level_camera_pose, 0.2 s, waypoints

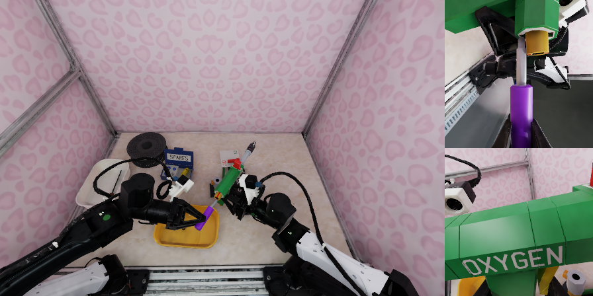R 30 585 325, -85 2 52, 52 19 84, 45. L -45 544 212, 96 27 -7, 25 -96 -15, 19. Camera 828, 2 75 66, 100 -3 0
R507646331415502552552519584045 L489636303596527493525404485019

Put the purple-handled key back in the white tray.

R506651328412507547548519586000 L489633305599508492507401490000
